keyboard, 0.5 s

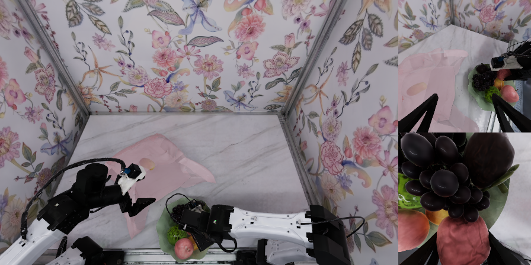R 31 805 203, -9 98 17, 84 -2 55, 62. L -173 662 307, 74 53 42, 52 -5 -85, 93. Camera 884, 0 77 64, 100 -1 0

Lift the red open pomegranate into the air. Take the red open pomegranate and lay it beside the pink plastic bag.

R> x6 L> d2 r1 w1
